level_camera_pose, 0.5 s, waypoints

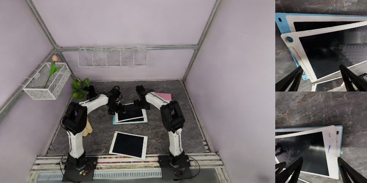R 22 821 496, -20 97 16, 98 20 2, 87. L -147 832 453, 28 96 0, 96 -28 2, 90. Camera 874, 0 77 64, 100 0 0
R505705374480597516598520502087 L463708363528596500596472502090

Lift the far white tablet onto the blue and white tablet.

R509705364477597498597523501087 L458705363526596499596474502090
